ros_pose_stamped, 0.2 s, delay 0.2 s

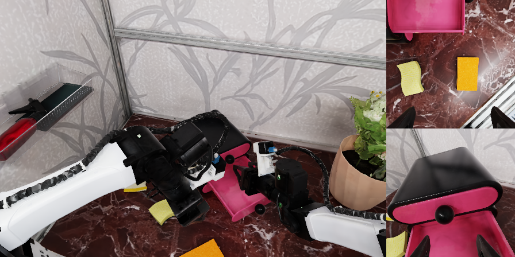R 409 14 164, 68 67 -30, 63 -75 -21, 51. L 211 123 227, 25 -25 -94, -71 -70 0, 81. Camera -110 29 760, 72 20 -66, 27 -96 0
right_pose: {position: {x: 0.4086, y: 0.0145, z: 0.1641}, orientation: {x: -0.776, y: -0.218, z: -0.520, w: 0.283}}
right_gripper: {position: 0.0513}
left_pose: {position: {x: 0.2108, y: 0.1228, z: 0.2266}, orientation: {x: 0.907, y: -0.380, z: 0.165, w: 0.070}}
left_gripper: {position: 0.0813}

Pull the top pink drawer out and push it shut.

right_pose: {position: {x: 0.4073, y: 0.0253, z: 0.1566}, orientation: {x: -0.777, y: -0.231, z: -0.512, w: 0.283}}
right_gripper: {position: 0.0520}
left_gripper: {position: 0.0819}
